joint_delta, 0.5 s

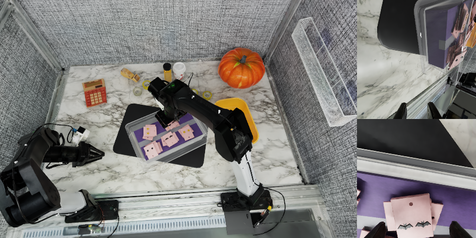R joints 41 122 108 -69 3 7, 337 -22 97, 12 4 -99, 54 -84 3, 67. L joints 26 83 46 -73 47 25, 194 266 101, 12 -76 -64, 12 -63 77, 24. Camera -87 -25 889, 47 -3 -88, -6 -100 0

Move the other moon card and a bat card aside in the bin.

R502495506495481492501 L500500500500500500501
